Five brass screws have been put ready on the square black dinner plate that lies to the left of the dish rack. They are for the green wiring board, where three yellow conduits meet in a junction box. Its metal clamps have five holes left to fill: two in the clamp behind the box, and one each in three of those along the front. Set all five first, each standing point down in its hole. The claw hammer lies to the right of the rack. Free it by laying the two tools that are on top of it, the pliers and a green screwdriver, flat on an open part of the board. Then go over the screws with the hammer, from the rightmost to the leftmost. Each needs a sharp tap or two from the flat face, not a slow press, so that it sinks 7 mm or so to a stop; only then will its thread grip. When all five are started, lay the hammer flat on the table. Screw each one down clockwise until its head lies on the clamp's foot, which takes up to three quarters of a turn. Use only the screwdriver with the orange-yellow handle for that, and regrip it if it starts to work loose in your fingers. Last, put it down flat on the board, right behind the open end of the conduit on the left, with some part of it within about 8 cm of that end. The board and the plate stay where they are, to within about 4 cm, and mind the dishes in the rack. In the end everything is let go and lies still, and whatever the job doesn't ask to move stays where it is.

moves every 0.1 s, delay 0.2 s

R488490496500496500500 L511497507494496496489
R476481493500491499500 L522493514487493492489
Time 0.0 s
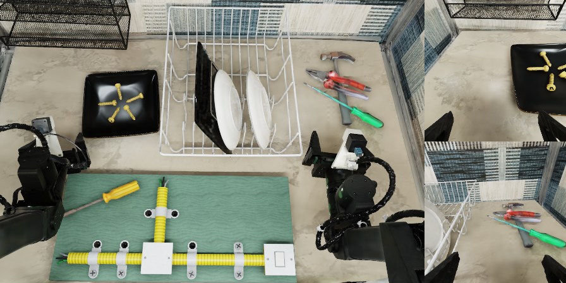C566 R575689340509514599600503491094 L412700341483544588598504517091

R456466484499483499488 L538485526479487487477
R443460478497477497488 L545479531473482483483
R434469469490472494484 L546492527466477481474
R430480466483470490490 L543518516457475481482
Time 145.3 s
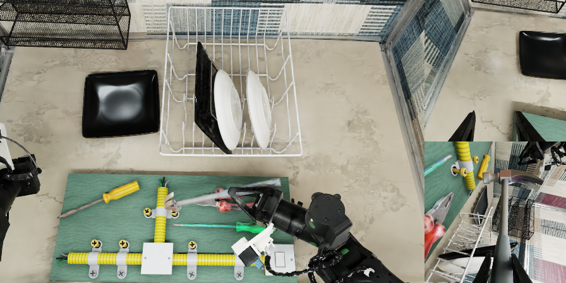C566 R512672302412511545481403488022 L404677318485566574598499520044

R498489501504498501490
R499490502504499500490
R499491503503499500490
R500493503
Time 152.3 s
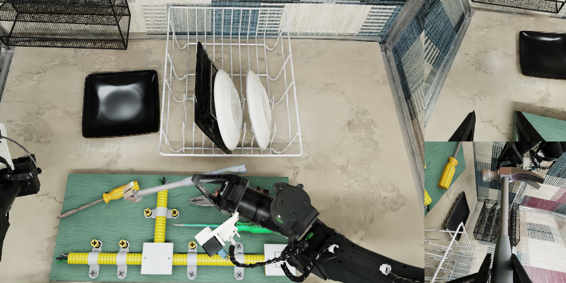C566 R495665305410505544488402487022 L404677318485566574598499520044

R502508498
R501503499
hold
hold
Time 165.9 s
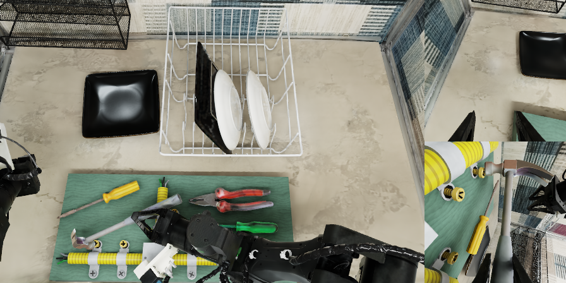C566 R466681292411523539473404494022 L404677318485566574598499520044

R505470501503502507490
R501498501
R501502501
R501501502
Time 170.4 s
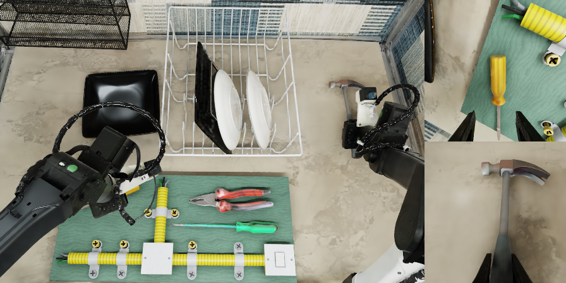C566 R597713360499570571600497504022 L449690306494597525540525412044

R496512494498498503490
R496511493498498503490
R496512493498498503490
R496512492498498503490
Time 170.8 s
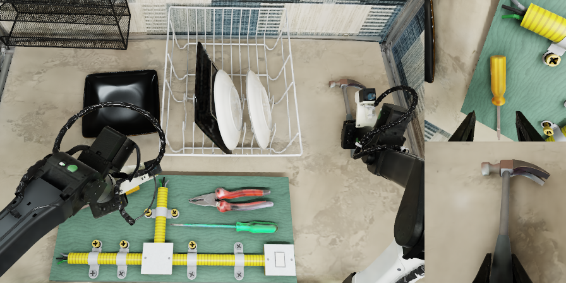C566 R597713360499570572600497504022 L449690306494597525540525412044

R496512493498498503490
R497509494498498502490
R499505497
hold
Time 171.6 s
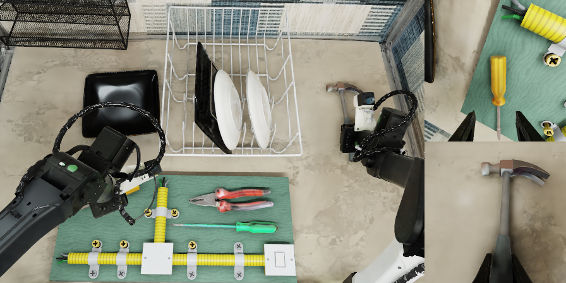C566 R596716359496571571600500506022 L449690306494597525540525412044

R500501499499500500514 L501509502
R500501499499500500506 L501519504
R500500499499500500516 L500526505
R500505494496501500508 L498532502
R499507492494501501506 L497530500
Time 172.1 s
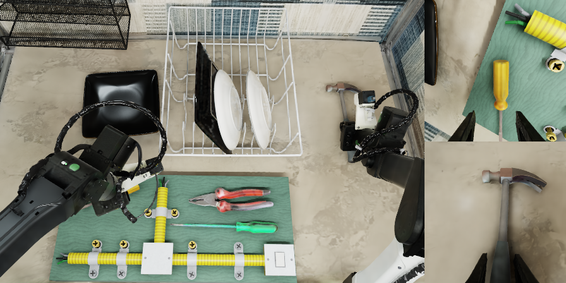C566 R596714361496567574600499507035 L450693308495596526540526412044

R499507492494501501500 L497527500
R500496491495501501500 L497525500
R500485490495501500500 L496526500
R500474489496501500500 L495520498
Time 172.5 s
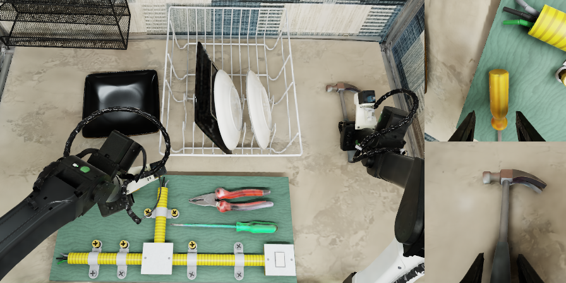C566 R596715360495568573600499507038 L451699309495596526539526412044

R501466490 L495514497
R501477491497501500500 L495509496
R500492491495501501500 L494509495
R499505490494501502500 L494509494
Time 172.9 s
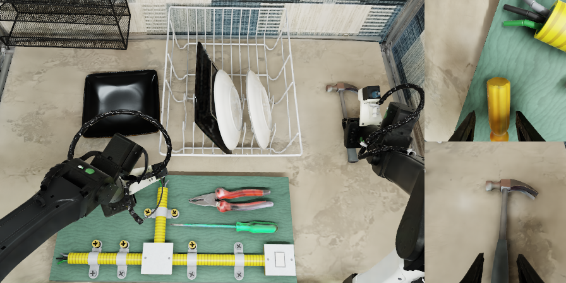C566 R596704360496567574600498507038 L451702310496596527539527412044

R499507491494501502500 L493509493497498501500
R499505493495501501500 L494508493497499501500
R499504493495501501500 L497505495
R499503495496501501500 L499502497
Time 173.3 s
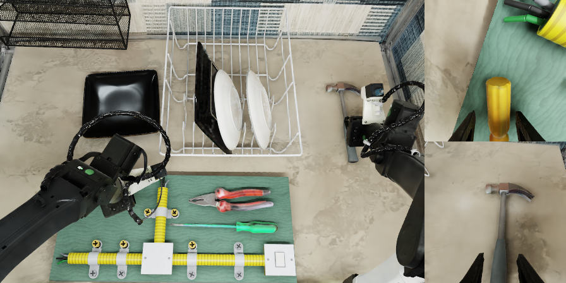C566 R596705358496569572600499507038 L450704309495597526540526412044

R500500497
R501498499
R501497501
R501496501
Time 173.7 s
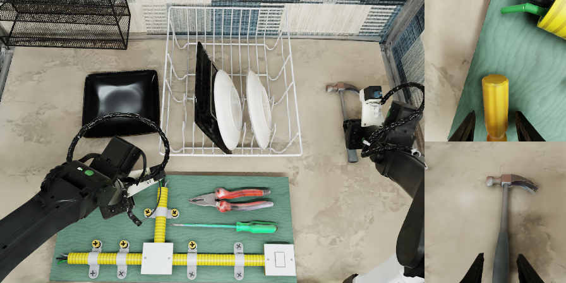C566 R595707357495571570600500507038 L450704308494597525540525412044

R502497502
R501498501
hold
hold
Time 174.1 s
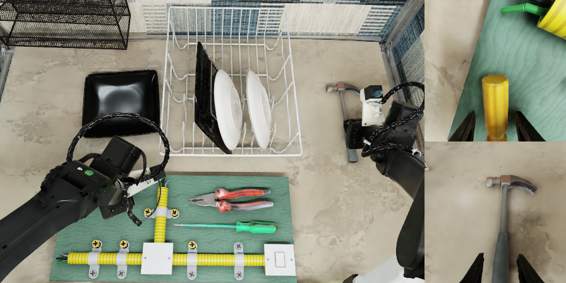C566 R596706357495571570600500507038 L450704308494597525540525412044

hold
L500503500500500500460
L500505501500500500460
L499504502501500500477
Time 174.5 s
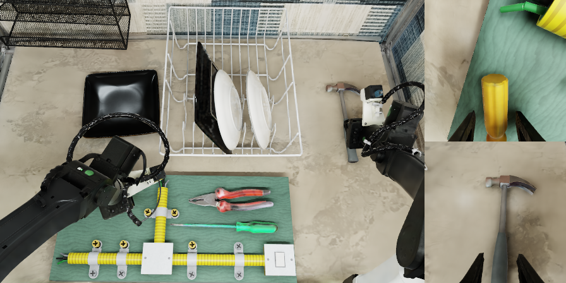C566 R596706357496571570600500506038 L450704308494597525540526412023

L500504501500500500477
L500505501500500500477
L500505501
L500504501
L500504501
L500504501
L500504501
L500504501
L500504501
L500504501
L500504501
L500504501
L500504501
L500504501
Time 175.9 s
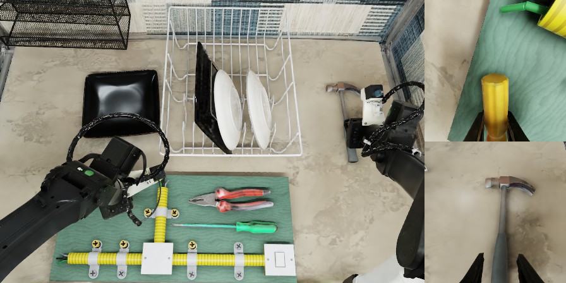C566 R596705357496570571600500506038 L450704308494597525540526412023

R489487493505500499500 L500498501
R479474486509500499500 L500492500
R464455475516501498500 L500476501
R451442471522501497500 L501460501
R444442465526500499500 L510438506506496492490
R444447462527499502500 L519423511513492484490
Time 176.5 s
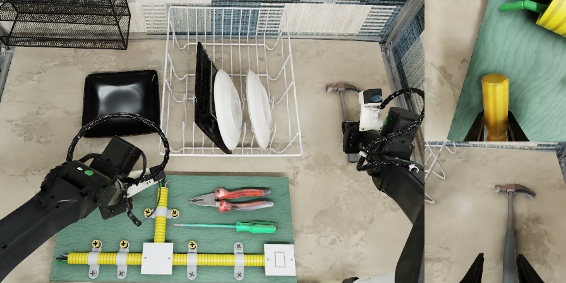C566 R583691348496557582600496507038 L449701308493597523539523411023

R441460461524495505500 L522417507518488476490
R436469461521491507500 L522416502519487472490
R429479466517485507500 L519422496520488470490
R425486471513481506500 L518425494520489468490
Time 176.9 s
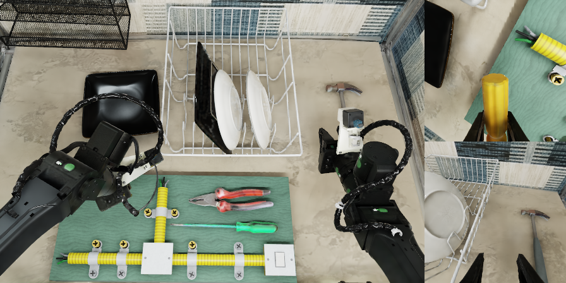C566 R560677334483533593598497519038 L454681310509592538554528420023

R421492478510478504495 L516429494522491466490
R419495481509476501495 L515433495523492465490
R417496483510476500500 L516441497524494465490
R416496484512476499500 L516445499524495465490
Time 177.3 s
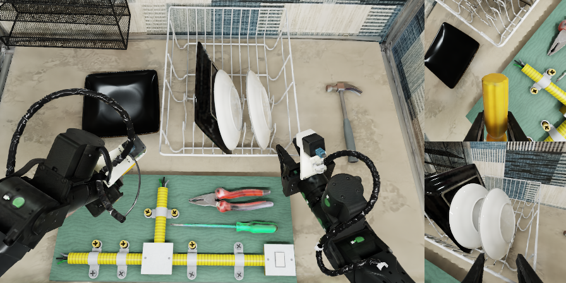C566 R535673326458523588590498543034 L456665307526580554567525430023

R415493483516476500500 L520448506526497464490
R414486483521477503500 L522446510528498463490
R414479478526478508500 L526447516530500461490
R414476471529479513500 L528445519532501460490
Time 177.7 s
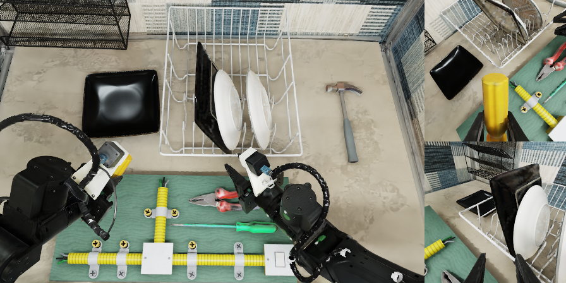C566 R504680317432519571571492570034 L459660305543557569578515439023

R430476469529482515500 L529447520533503459490
R445475471527486516500 L529447520535503458490
R470471483521493515500 L526449512536505457490
R486471492515497512500 L522450505538506455490
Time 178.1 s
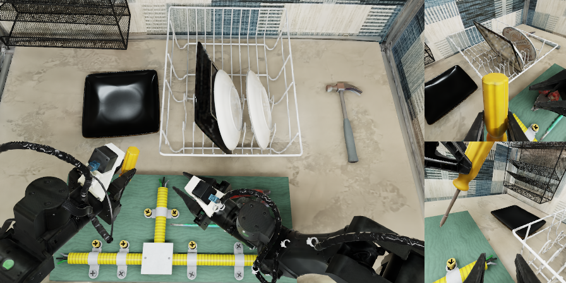C566 R482682308418504557556483581034 L465663310554535577581503442023

R497477498510500508500 L514451493537507456490
R499487500506500504500 L507454482537508456490
R498495500504500502500 L503450480533507463490
R498498500503500501500 L500441480531505468490
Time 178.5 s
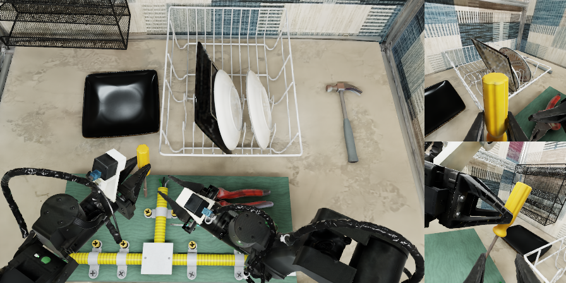C566 R479675306417490554555480581034 L470670313561510579579491440023

R498500500 L498437482528504473490
R498502500 L498435485525504478490
L501435488522504482490
L503435489520504483490
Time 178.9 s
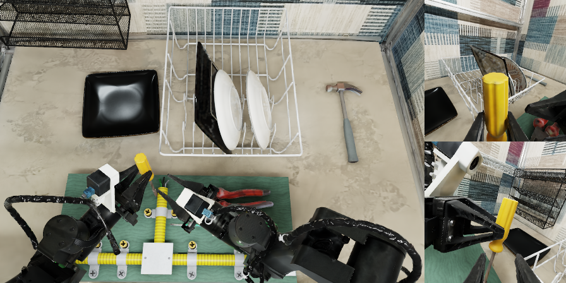C566 R479675306417489554555479580034 L469671311561497579578488439023

R500497499 L503436490520505483490
R500497499 L504438490519505484490
R500497499 L504441490518505485490
R500497499 L504444490517505486490
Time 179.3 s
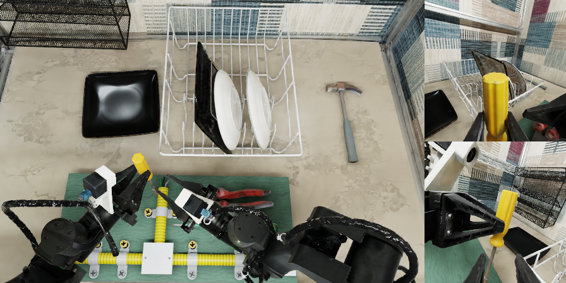C566 R479675306417489554555478580034 L469669311560493579578488439023

R500496499 L503450492516504488490
R501496500 L497477498509499495490
R501496500 L494505504501496502490
R501496500 L495516507496495505490
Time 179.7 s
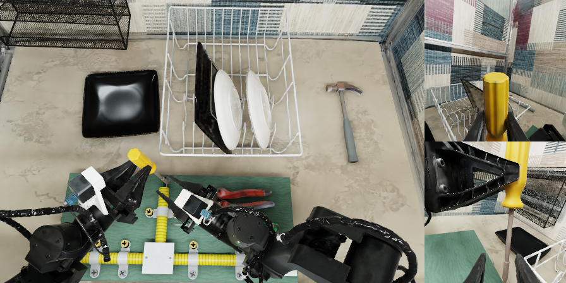C566 R478676306417489554555478581034 L471650307563468570571488431023

R501496500 L496518507495496505490
R501496500 L498518505495496505490
R501496500 L498516504496497504490
R501496500 L498514504497497504490
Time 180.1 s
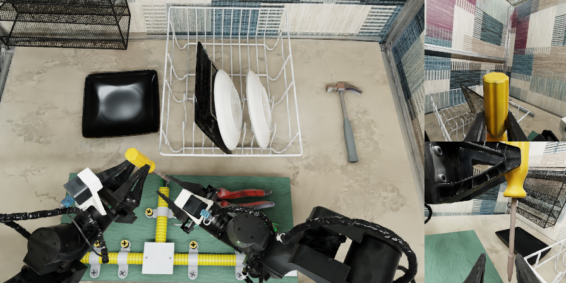C566 R478675306417489554555478581034 L472651307563469571571488431023

R501496500 L499510502497499503490
R501496500 L499504501
R501495500
R501496500 L499497499
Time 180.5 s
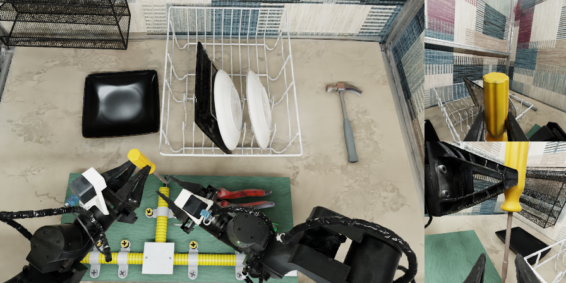C566 R478675306417489554555478581034 L471656308563475573573488433023

R501496500 L499496498
R501495500 L500497498
R501496500 L500497499
R501496500
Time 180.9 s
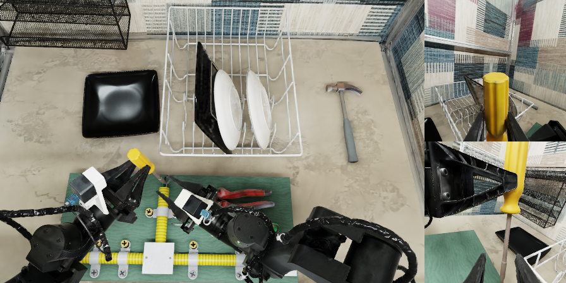C566 R478675306417489554555478581034 L471655308563474574574488433023

R501496500
R497493505
R493490511
R489490513
R487495514
R486505513498500497500
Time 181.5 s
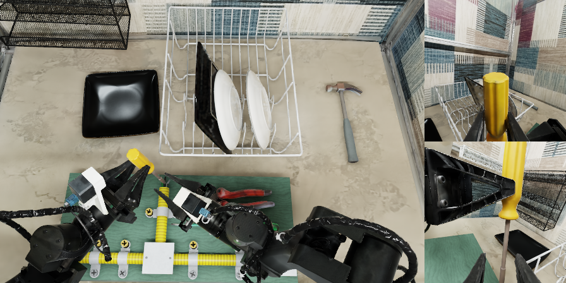C566 R476671307417484554556479580034 L471655308563474574574488433023

R485513513497500495500
R488519510496500493500
R493521507495500492500
R496521505495500492500
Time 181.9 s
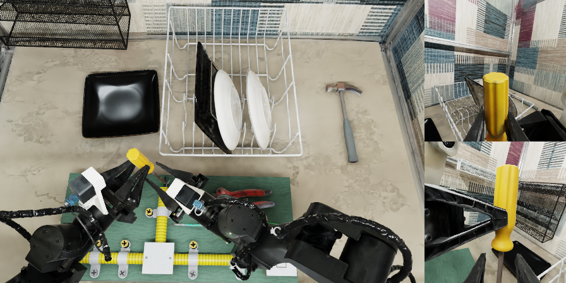C566 R473667310418479554557479579034 L471655308563474574574488433023

R497520504495500492500
R497520504495500492500
R497521505495500492500
R497521504495500492500
R496521504495500492500
R496521503495500492500
R496520502495500492500
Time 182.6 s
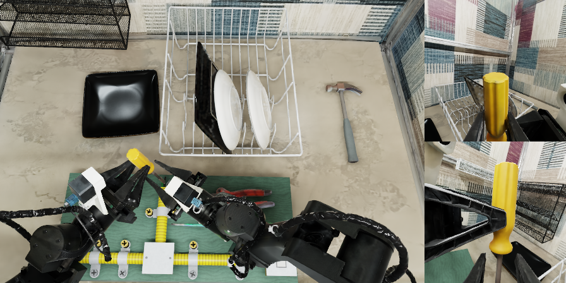C566 R473667311418479554558479579034 L471655308563474574573488433023

R496521502495500492500
R496520502495500492500
R497518502495500493500
R497514501496500494500
R498509501498500496500
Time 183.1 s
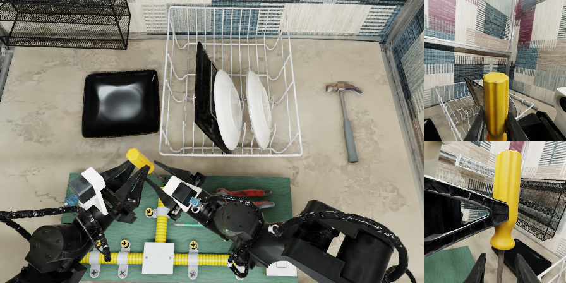C566 R472670311417485554556478580034 L471655308563474573573488433023

R499504500
hold
R500497500
R500497500
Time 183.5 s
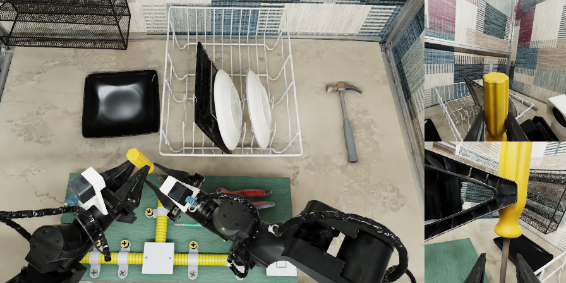C566 R472673311417488554556478580034 L471655308563474573573488433023

R501497500
R501497500
R501497500
R501498500
R501498500
R501498500
R501498500
R501498500500500501467
R501498499500500501467
R500498499500500501487
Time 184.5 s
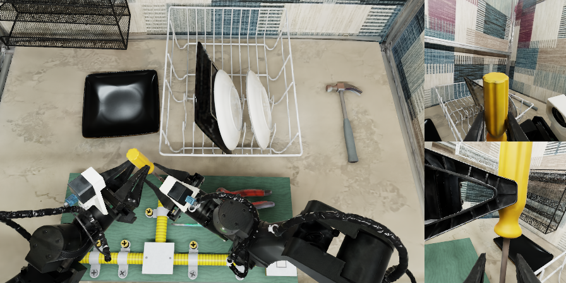C566 R472672312417488555556479580010 L471655308563474573573488433023

R499499497501499499495
R499500497501499499495
R499500498501499499495
R499500498
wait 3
L500501500500500500519
L500501500500500500519
L500501500500500500517
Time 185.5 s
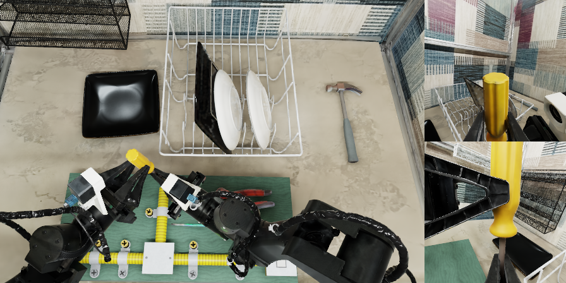C566 R472672312418487555557479580006 L471655308563473573573489433024

hold
R502498502498502503495
R502497502498502503495
R502497502498502503495 L500501500495500506500
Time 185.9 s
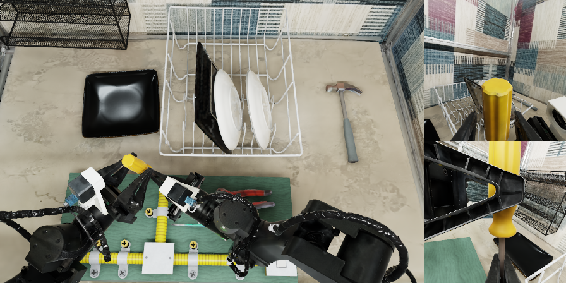C566 R472673311416489553554476580006 L471655308563473573573488433041

R502498501498501502495 L501501501489501511500
R502498501 L502503501478503521500
R501498501 L505515503468505530500
R501498501 L509538505456506540500
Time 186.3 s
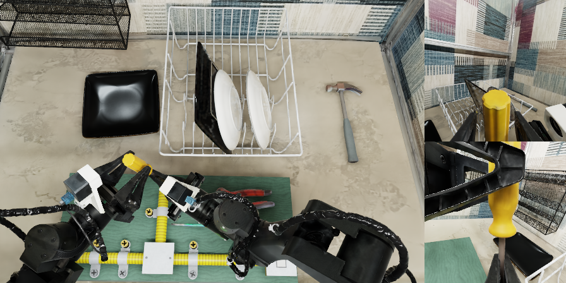C566 R472673311417489554555477580006 L470644308563476574574489433041

R501498500 L509555503447507546500
R501498500 L506563499442508551500
R500498500 L501559493441508552500
R500498499 L495555485441509552500
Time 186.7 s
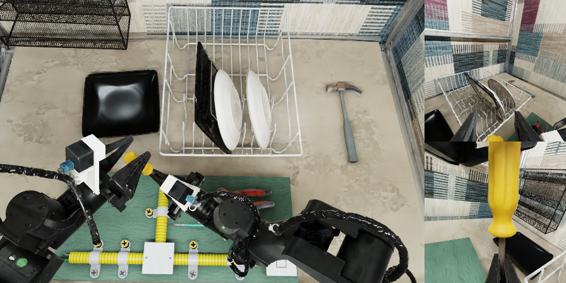C566 R472673312417489554555478580006 L473643312567512573574489434041

L490552478442509552500
L486552471443509551500
L481545466446509549500
L479539462453508542500
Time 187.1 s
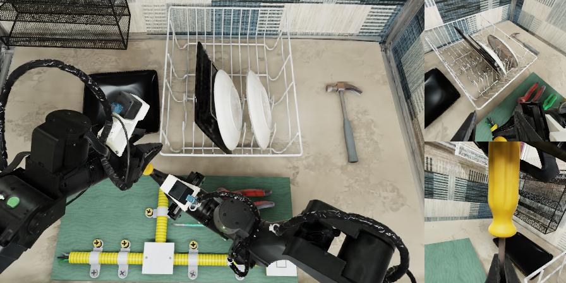C566 R472672312417488554556478580006 L476650318550573546576489435041

L476534458460507536500
L475525458471505526500
L478516464481504517500
L482511470488503511500
